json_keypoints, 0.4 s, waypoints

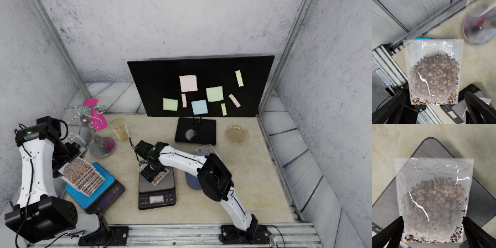R 266 101 77, 16 18 -97, 76 -65 1, 86. L 218 427 243, 11 17 -98, 86 -50 0, 87. Camera -132 -55 882, 66 0 -75, -1 -100 -1
{"right": {"points": [246.3, 79.7, 193.8, 225.5, 135.7, 76.9, 306.3, 66.8, 77.9]}, "left": {"points": [205.1, 406.6, 360.4, 264.0, 400.6, 243.2, 171.8, 454.3, 242.7]}}

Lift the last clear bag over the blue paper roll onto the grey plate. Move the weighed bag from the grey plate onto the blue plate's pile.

{"right": {"points": [283.1, -0.5, 296.1, 269.1, 58.0, 179.2, 341.6, -21.0, 180.2]}, "left": {"points": [198.0, 356.9, 358.6, 261.3, 354.8, 243.4, 165.6, 403.4, 240.0]}}
